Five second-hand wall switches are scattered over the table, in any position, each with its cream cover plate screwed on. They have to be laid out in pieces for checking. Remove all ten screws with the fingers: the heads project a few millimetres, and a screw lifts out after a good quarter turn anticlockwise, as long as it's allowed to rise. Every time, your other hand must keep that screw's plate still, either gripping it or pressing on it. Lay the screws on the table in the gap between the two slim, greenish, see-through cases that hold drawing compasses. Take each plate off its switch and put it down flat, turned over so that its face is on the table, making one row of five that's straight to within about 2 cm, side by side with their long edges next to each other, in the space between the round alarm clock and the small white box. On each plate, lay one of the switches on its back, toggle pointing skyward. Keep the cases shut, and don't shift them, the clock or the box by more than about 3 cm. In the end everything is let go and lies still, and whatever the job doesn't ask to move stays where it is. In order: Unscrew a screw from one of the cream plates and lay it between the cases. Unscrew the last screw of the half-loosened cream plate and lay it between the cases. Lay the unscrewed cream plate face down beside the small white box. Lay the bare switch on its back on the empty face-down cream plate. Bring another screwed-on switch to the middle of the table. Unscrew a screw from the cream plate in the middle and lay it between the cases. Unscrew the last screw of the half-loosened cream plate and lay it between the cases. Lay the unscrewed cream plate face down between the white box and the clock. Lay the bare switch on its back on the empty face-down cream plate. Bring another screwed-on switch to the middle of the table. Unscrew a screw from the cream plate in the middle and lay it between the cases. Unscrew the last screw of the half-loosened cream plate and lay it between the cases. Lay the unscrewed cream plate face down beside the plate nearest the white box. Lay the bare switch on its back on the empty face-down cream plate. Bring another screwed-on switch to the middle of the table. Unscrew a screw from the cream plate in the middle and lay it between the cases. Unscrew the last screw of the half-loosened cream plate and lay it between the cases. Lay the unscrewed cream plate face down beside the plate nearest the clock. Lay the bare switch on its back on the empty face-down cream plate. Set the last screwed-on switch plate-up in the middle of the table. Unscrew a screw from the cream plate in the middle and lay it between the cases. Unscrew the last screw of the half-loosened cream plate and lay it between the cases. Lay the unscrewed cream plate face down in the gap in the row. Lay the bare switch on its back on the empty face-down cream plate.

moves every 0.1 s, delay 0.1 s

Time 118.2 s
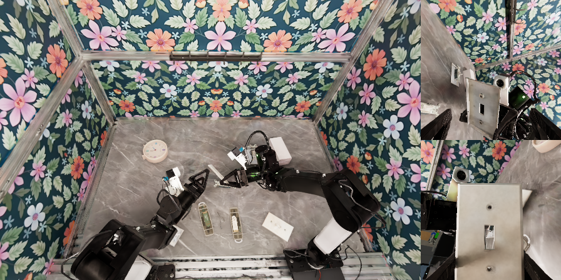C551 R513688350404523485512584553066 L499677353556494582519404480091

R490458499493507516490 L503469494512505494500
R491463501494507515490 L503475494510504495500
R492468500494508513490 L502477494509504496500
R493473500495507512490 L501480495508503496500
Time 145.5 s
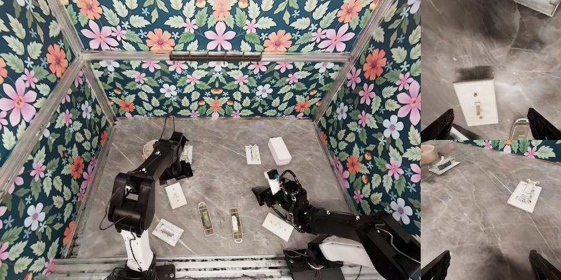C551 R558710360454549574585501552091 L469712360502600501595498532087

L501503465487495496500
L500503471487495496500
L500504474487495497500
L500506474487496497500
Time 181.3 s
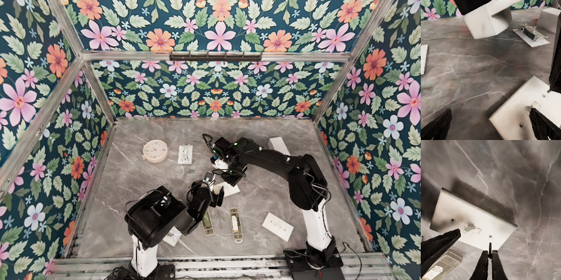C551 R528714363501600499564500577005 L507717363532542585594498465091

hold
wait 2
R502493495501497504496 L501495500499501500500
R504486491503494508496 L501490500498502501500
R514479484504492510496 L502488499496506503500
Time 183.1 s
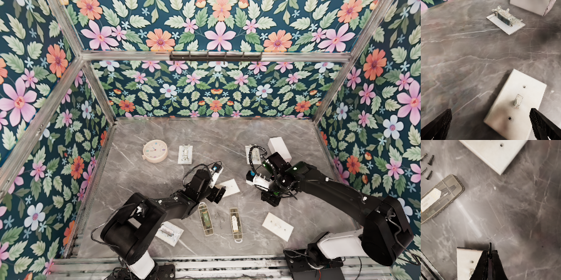C551 R557706341474596508549506587005 L511712362547562563578505438090

R512501472504490509496 L505493493493514508500
R491497481505490510496 L506493492493515507500
R469497491505490510496 L504498489491515508500
R456500494504490509496 L503500488491515508500
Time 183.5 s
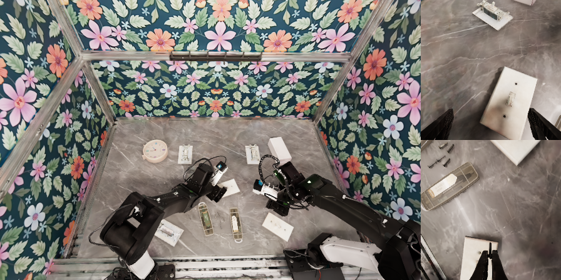C551 R559706333467594509541506591005 L513710362549568555570506429087

R452500498504493510496 L504502489490515509500
R450500503504495510496 L503507488489516509500
R449500506504496511496 L502510487488516510500
R461499508503498509496 L499510487490512507500
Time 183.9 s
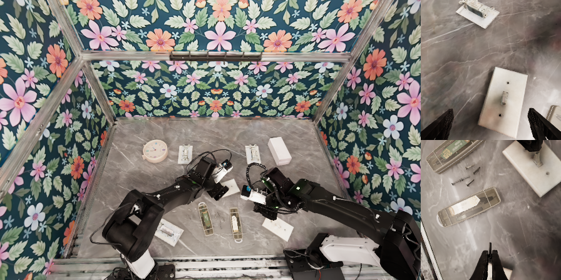C551 R544708330459591507530506595005 L516709362551575542558507419087

R459498510504498510496 L499510486490512507500
R454499510505497511496 L499510487490512507500
R446501508505495512496 L500509490490514508500
R457498509505497511496 L498507491492511506500
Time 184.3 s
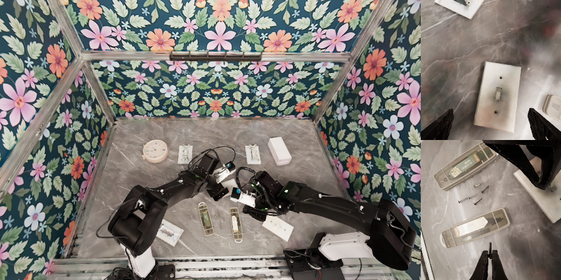C551 R536711330455589507526506596005 L517711360550580533550505413087

R458501512506497513496 L497509490491512506500
R459504512507496514496 L496512489490512507500
R464507509506496512496 L497510491491511506500
R472512505505495511496 L496511490493507504500
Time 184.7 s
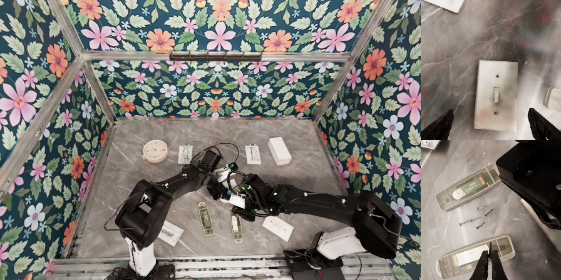C551 R525715331447584508521505598005 L518714360547585523539504408087

R476510506505495511496 L495511489494505502500
R478509506504495510496 L496510491495503500500
R481508505504495509496 L496509492495502500500
R484506504505494509496 L496507492495501500500
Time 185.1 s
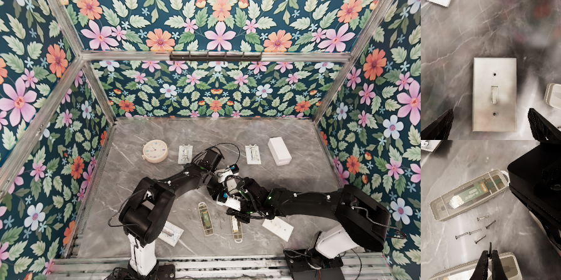C551 R522719331442581507519505598005 L517715360546586521537503407087

R487506503505494509496 L496506492496501500500
R488506503505494508496 L496505492496501500500
R489505504504496506496 L496505492496501500500
R490504505504497505496 L496505492495501500500
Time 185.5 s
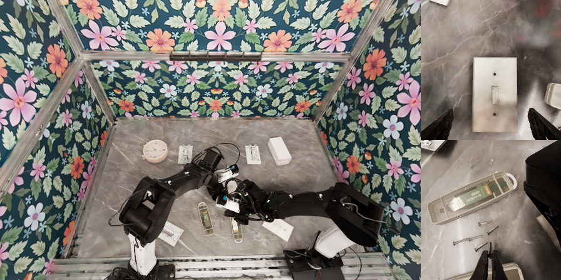C551 R520722331438578507515504599005 L517716359546586520536503407087

R492505505503498504496 L496504493496501500500
R494505504503498503496 L497504494497501500500
R495504504502498503496 L498503495
R495501504502498503496 L499502496
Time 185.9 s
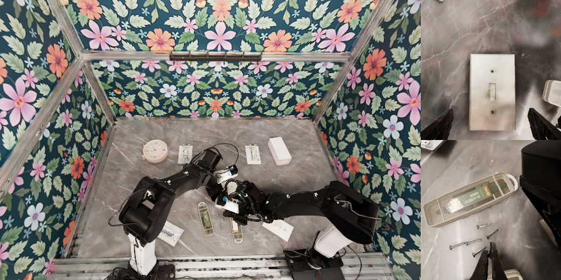C551 R519724331436577507515503599005 L516717358547587518536500407087

R495500504502498503496
R495501503502498502496
R496501503502498502496
R497501502
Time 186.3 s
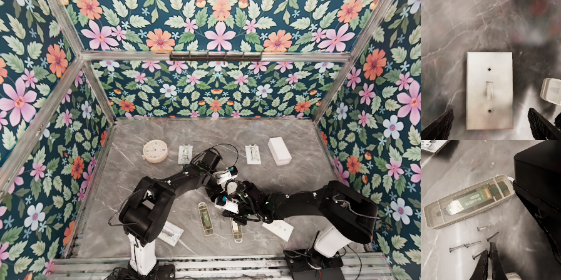C551 R518724331435576507513502599005 L516717357546587517535499406087

R498500502
R498500502
R500500501
hold
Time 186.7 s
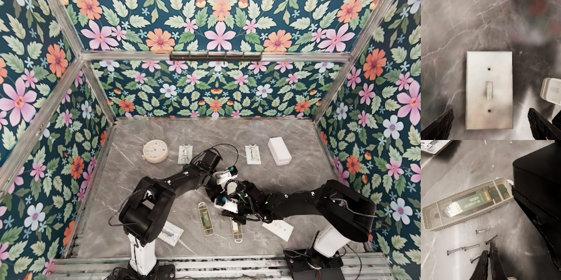C551 R517724332434575507512501599005 L516717357546587517535499406087

hold
hold
R500499500500500499514 L501505502
R500499500500500499505 L502510504
R500498500500500499509 L502517505
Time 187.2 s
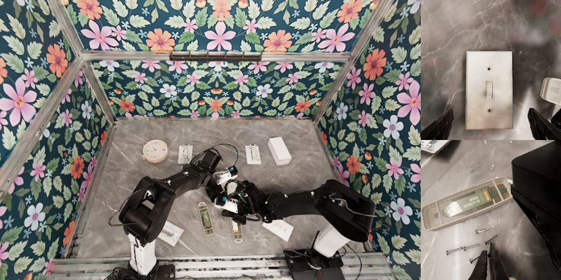C551 R517724332434575507512501599010 L516718357546587517535499406087

R500497500 L501523505
R500496500500500500505 L500521503
R499496501 L500516503
R498495501 L501506504
